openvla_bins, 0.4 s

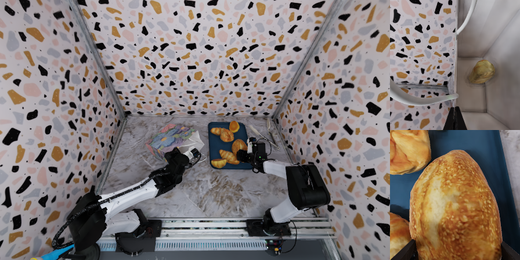R 296 149 993, -17 -6 98, 97 19 17, 76. L -96 95 805, -9 -55 83, 35 76 54, 2. Camera 896, 2 -64 -77

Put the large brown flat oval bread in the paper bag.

138 116 87 129 128 115 178 128 128 128 128 128 128 0
